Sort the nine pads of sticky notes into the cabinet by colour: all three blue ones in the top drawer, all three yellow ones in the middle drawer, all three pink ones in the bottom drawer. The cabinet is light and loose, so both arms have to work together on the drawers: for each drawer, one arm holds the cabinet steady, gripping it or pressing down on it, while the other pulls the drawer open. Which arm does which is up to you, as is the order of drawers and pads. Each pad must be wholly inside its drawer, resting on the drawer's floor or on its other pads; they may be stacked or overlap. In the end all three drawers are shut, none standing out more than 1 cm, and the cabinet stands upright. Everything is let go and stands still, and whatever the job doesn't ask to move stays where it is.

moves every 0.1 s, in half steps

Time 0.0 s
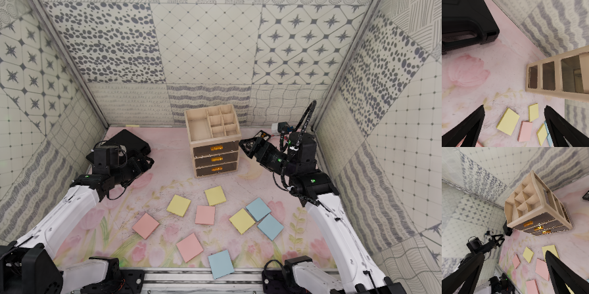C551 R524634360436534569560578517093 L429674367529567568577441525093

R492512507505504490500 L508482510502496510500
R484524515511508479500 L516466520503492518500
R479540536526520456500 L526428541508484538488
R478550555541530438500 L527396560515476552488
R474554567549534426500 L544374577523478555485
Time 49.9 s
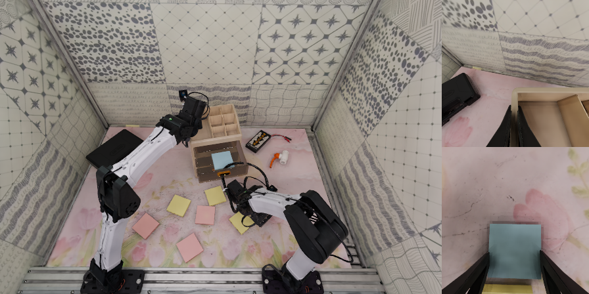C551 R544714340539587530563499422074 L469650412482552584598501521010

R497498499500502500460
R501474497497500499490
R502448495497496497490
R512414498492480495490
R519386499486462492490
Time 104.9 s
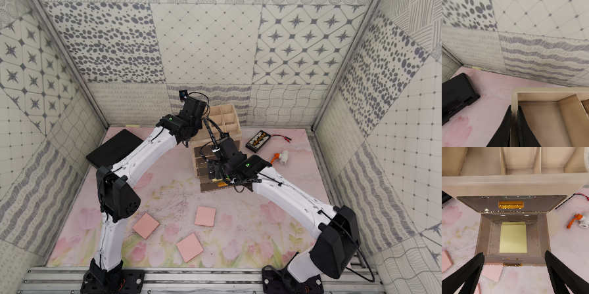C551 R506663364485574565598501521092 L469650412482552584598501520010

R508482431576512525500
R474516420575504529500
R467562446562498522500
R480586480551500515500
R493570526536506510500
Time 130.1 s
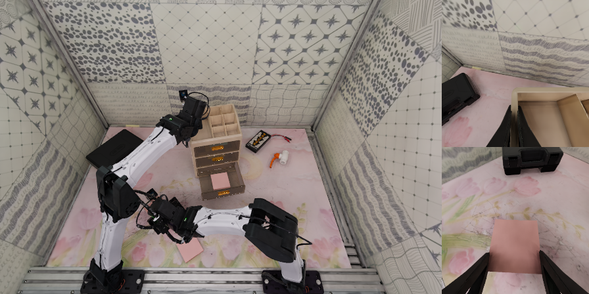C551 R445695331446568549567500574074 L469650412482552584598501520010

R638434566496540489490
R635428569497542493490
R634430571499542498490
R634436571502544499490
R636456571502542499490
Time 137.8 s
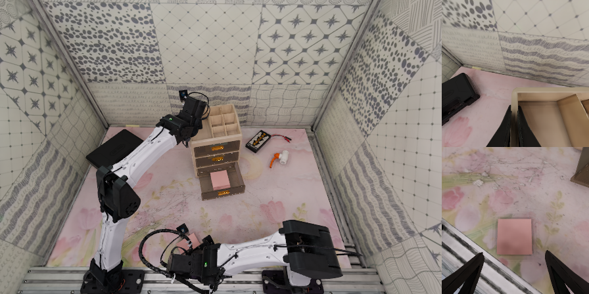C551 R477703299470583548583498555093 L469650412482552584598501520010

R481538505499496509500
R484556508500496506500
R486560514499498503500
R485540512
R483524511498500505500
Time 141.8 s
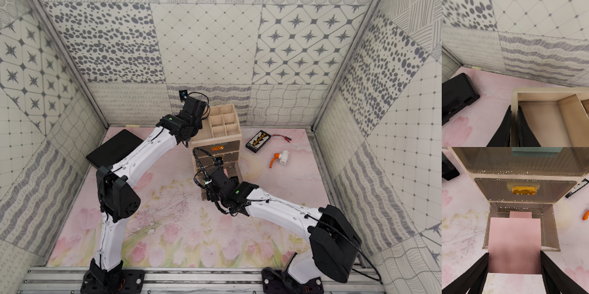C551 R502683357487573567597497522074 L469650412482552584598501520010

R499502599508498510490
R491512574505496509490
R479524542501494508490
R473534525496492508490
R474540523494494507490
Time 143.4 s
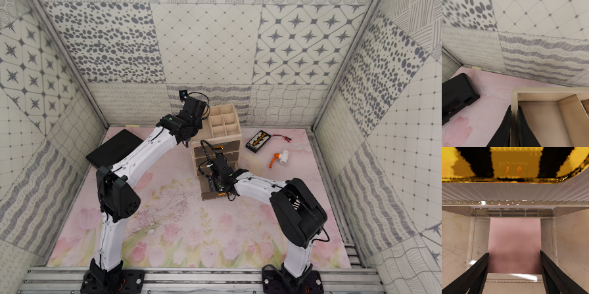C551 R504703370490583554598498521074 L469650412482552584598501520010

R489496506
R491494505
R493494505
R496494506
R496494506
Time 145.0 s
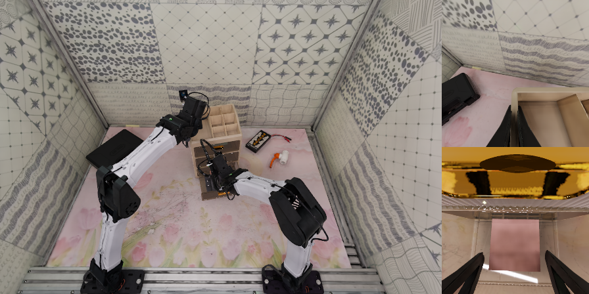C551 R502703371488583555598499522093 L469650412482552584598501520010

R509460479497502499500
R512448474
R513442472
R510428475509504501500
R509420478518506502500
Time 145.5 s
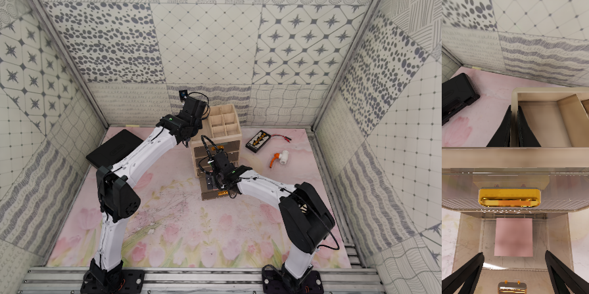C551 R503694369488581557598500522093 L469650412482552584598501520010

R509406462538506509500
R516398445554506514500
R524424421563506521500
R523446419568508528500
R518484433568508532500
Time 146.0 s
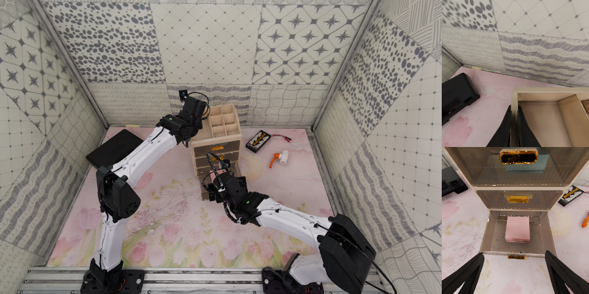C551 R505682354479558579597502525093 L469650412482552584598501520010

R511506449565510535500
R505552474551508521500
R502584489539504507500
R499576520525504499500
R495548538519504499500
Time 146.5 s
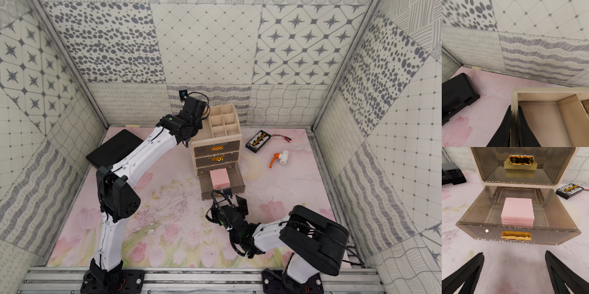C551 R507704348479544587597496526093 L469650412482552584598501520010

R485494557518502508500
R482476567514500510500
R475476582510498509500
R474488591506496504500
R473494604503498501500
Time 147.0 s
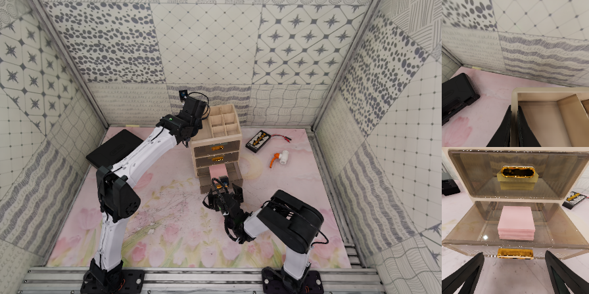C551 R503703364480538590597497522093 L469650412482552584598501520010

R476494607503498501500
R480496593
R484504577500496500500
R487508552 L501500502500500500535
R491510538497496497500 L500500500500500500535
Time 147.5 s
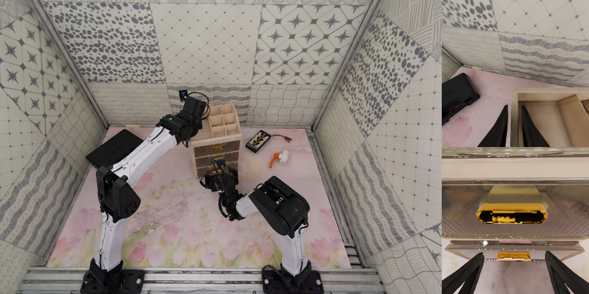C551 R500700383481534592598499521093 L469650412482552584598501521033

R494512519 L502500499500500500521
R498512505
R501514497
R500514496
R500514496
R501514497
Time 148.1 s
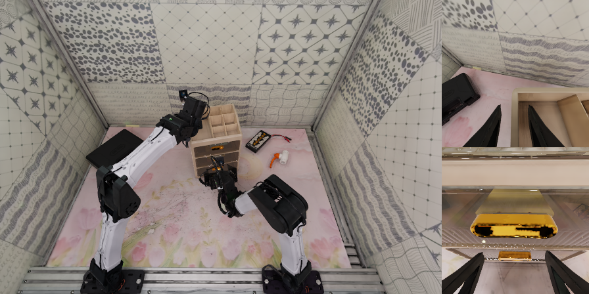C551 R499700384480535592598499522093 L469650412482552584598501521043

R503512497
R503510497
R503506497
R501504497
R501504497
R501502497
R501502497
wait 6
R505502490 L501488491
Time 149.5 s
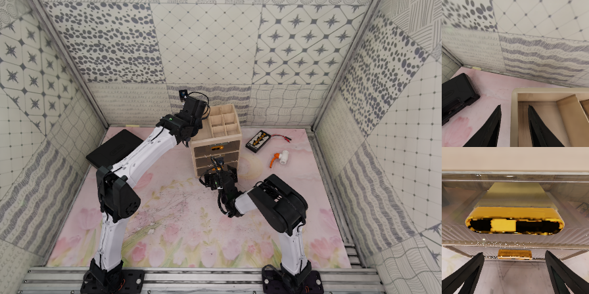C551 R499702384480536591597498522093 L469649412482551584598500521043

R507502478 L502472482
R517502459497502499500 L503440475504500499500
R521492449495502498500 L505416468508498499500
R539464432487502494500 L486430435509498501539
R554442422478502493500 L468460405505498507539
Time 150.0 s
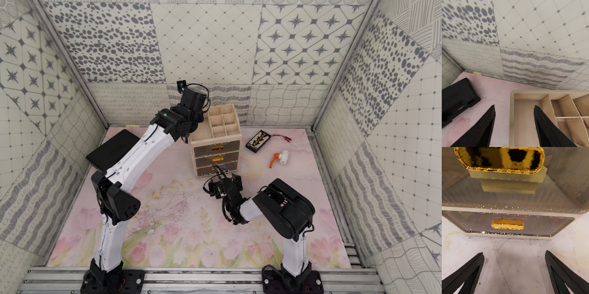C551 R506705374482545588597494523093 L471636405484547587598498519071

R562410427482502498500 L456500401497498510531
R561400436486502503500 L456484423503498503512
R548422452491502504500 L468476461509496495506
R538446464491502504500 L480486486507496495500
R523484476490502502500 L493496498503496497500
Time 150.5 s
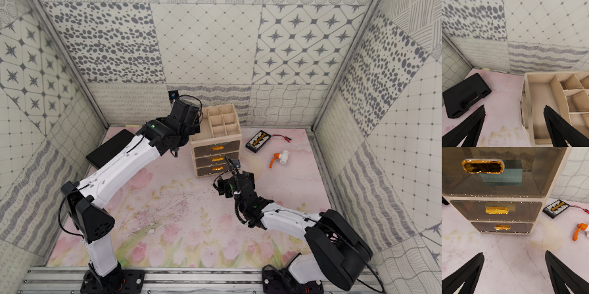C551 R514685365481546587597498522093 L465635393483547586598502518092

R513500484491500499500 L496504500
R505502492 L496504500
R503496497 L494504500
R500490500 L496504500
R500488500 L496504500
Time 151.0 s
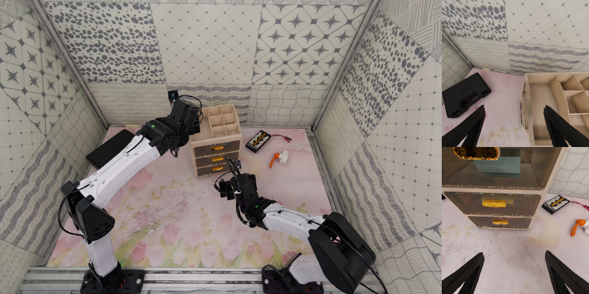C551 R515686364482550585597496522093 L465635393483547586598501519092

R500486500 L496504500
R500488500
R498492501
L498496501
L498494501
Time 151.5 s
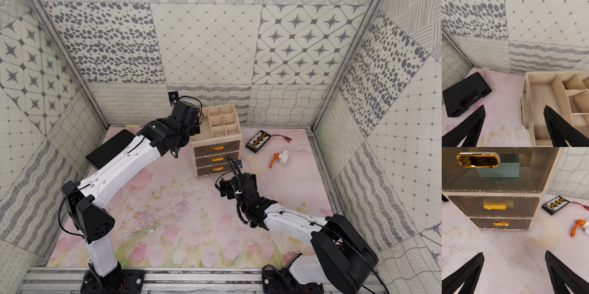C551 R515685364481549585597498522093 L465636393482548586598502519092

L498494501
L498496501
L500496500
L499496498
L499496498
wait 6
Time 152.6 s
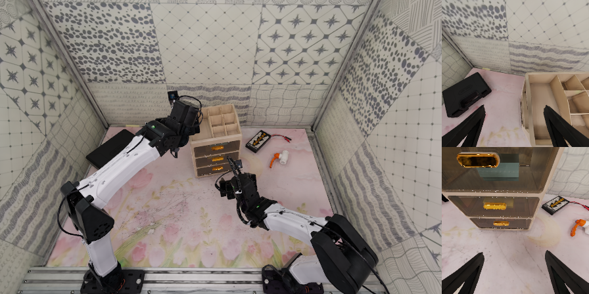C551 R515685364481549585597498522093 L465635393483547586598501519092

hold
hold
hold
hold
hold
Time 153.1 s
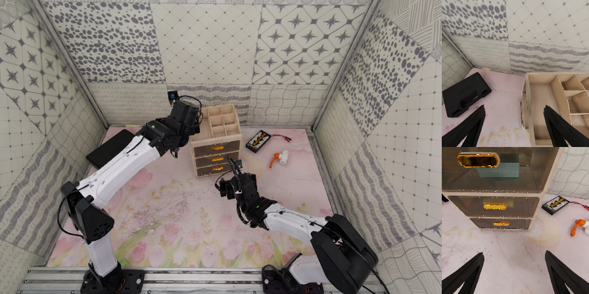C551 R515685364481549585597498522093 L465635393483547586598501519092

done
